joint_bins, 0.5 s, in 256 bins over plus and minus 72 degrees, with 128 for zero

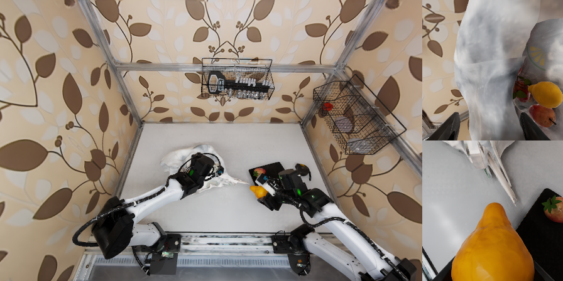R joints 28 48 37 -46 -14 -21, 177 -166 125, 36 46 -81, 79 -61 0, 63. L joints -44 75 47 -14 -39 69, 324 132 175, 85 4 -52, -52 11 -84, 62. Camera -122 69 890, 62 0 -78, 1 -100 0

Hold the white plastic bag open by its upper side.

106 150 115 162 130 131 104 137 126 143 114 135 129 25
